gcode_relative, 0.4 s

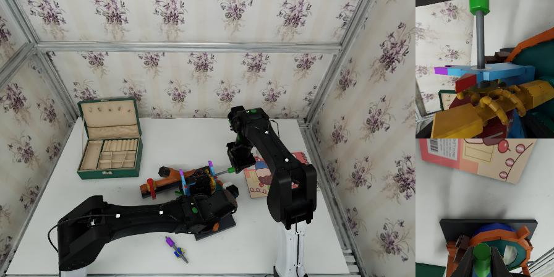R 369 -177 138, -4 9 -100, -94 -34 0, 18. L 307 -51 138, 90 6 -44, -42 -16 -89, 83. Camera -113 -62 867, 65 -1 -76, 0 -100 2

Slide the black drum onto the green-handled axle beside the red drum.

T1 G91 G1 X-0.2 Y0.3 Z0.3 A0.0 B0.0 C0.0 S0.0
T2 G91 G1 X-33.7 Y6.0 Z12.3 A-1.0 B3.8 C-0.6 S82.7
